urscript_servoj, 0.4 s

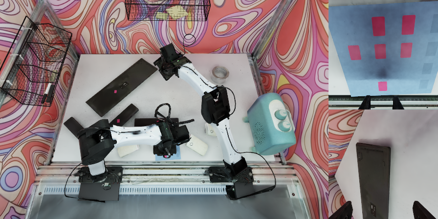R joints 31 139 128 -38 -5 77, 535 29 125, 53 40 -75, -51 -56 -65, 70. L joints -72 103 67 -53 1 -72, 99 3 43, -1 -1 -100, 2 -100 1, 24. Camera -142 -2 945, 46 1 -89, 0 -100 -1
servoj([0.5409, 2.4341, 2.2392, -0.6654, -0.0787, 1.3443]) # right
rq_move(62) # right
servoj([-1.2549, 1.8029, 1.1768, -0.9309, 0.0107, -1.2514]) # left
rq_move(189) # left

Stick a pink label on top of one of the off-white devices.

servoj([0.5313, 2.4203, 2.2490, -0.6956, -0.0747, 1.3180]) # right
servoj([-1.2807, 1.8315, 1.1358, -0.8714, -0.0031, -1.3061]) # left
